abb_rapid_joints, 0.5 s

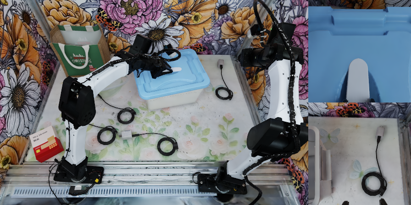R joints -13 96 107 -57 -15 -14, 438 -351 321, 72 11 -68, 14 -99 -1, 28. L joints -29 117 105 -26 34 26, 435 -53 228, 28 -81 -52, -95 -31 -4, 21. Camera -162 -7 844, 55 2 -83, 6 -100 2
T_ROB_R: MoveAbsJ [-12.6,95.7,107.1,-56.9,-14.8,-14.0], vmax, fine, tool0;
T_ROB_R: g_MoveTo 27.8;
T_ROB_L: MoveAbsJ [-29.3,117.2,104.6,-26.0,34.3,26.3], vmax, fine, tool0;
T_ROB_L: g_MoveTo 21.3;

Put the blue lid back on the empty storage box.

T_ROB_R: g_MoveTo 28.5;
T_ROB_L: MoveAbsJ [-28.5,121.5,105.2,-21.0,37.2,28.2], vmax, fine, tool0;
T_ROB_L: g_MoveTo 0.0;
